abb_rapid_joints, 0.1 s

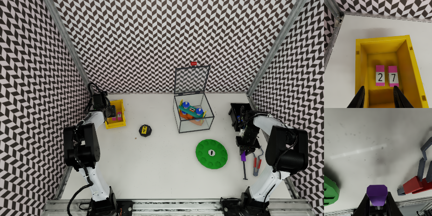R joints -11 105 68 -68 3 1, 250 -362 54, -28 -3 -96, -18 -98 8, 21. L joints 10 108 73 -10 2 2, 500 385 109, 68 9 -72, 13 -99 0, 42. Camera -117 62 886, 63 1 -77, 0 -100 -1
T_ROB_R: MoveAbsJ [-10.9,104.7,68.3,-68.1,3.3,0.9], vmax, fine, tool0;
T_ROB_R: g_MoveTo 21.4;
T_ROB_L: MoveAbsJ [9.6,108.2,72.7,-9.9,2.0,1.8], vmax, fine, tool0;
T_ROB_L: g_MoveTo 42.1;

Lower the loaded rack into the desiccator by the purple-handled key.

T_ROB_R: MoveAbsJ [-11.8,108.1,65.8,-68.1,0.1,-1.6], vmax, fine, tool0;
T_ROB_R: g_MoveTo 4.9;
T_ROB_L: g_MoveTo 41.9;
